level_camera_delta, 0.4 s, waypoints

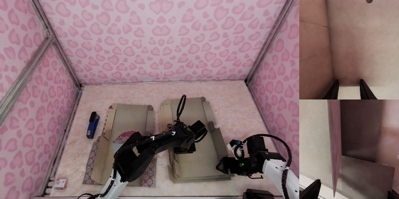R 315 863 273, -40 90 20, 92 40 2, 86. L 125 875 375, 7 98 19, 100 -7 4, 31. Camera 897, -4 78 63, 100 5 0

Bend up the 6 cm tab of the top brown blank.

R478453505502501509501 L500509500500500501501
